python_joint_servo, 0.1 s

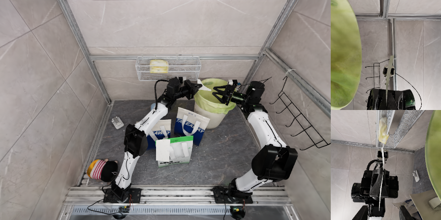R joints -7 92 85 -1 -66 73, 442 -210 389, 52 86 -6, 10 -12 -99, 39. L joints -34 129 128 4 32 -93, 488 -133 389, 41 -91 4, 0 5 100, 0. Camera -122 62 887, 65 1 -76, 0 -100 -1
right.servo_j([-0.130, 1.612, 1.476, -0.010, -1.159, 1.282])
right.gripper.move(0.039)
left.servo_j([-0.592, 2.255, 2.227, 0.075, 0.555, -1.618])
left.gripper.move(0.000)

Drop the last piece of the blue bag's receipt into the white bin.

right.servo_j([-0.036, 1.631, 1.470, 0.097, -1.046, 1.504])
right.gripper.move(0.041)
